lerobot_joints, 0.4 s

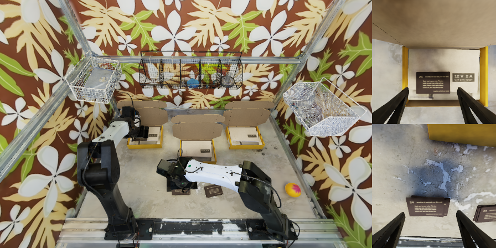R joints 67 125 97 -60 5 61, 178 82 42, 9 1 -100, 10 -99 0, 92. L joints 5 111 81 -35 1 3, 457 341 86, 43 2 -90, 3 -100 -1, 91. Camera -50 64 802, 63 0 -77, 0 -100 0
{"right_j1.pos": 67.3, "right_j2.pos": 124.9, "right_j3.pos": 97.3, "right_j4.pos": -59.6, "right_j5.pos": 5.0, "right_j6.pos": 61.0, "right_grip.pos": 99, "left_j1.pos": 4.8, "left_j2.pos": 110.8, "left_j3.pos": 81.1, "left_j4.pos": -35.0, "left_j5.pos": 1.1, "left_j6.pos": 2.7, "left_grip.pos": 99}

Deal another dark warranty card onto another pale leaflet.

{"right_j1.pos": 67.3, "right_j2.pos": 124.9, "right_j3.pos": 97.3, "right_j4.pos": -59.6, "right_j5.pos": 5.0, "right_j6.pos": 61.0, "right_grip.pos": 100, "left_j1.pos": 4.8, "left_j2.pos": 107.4, "left_j3.pos": 81.1, "left_j4.pos": -37.5, "left_j5.pos": 1.1, "left_j6.pos": 2.7, "left_grip.pos": 100}
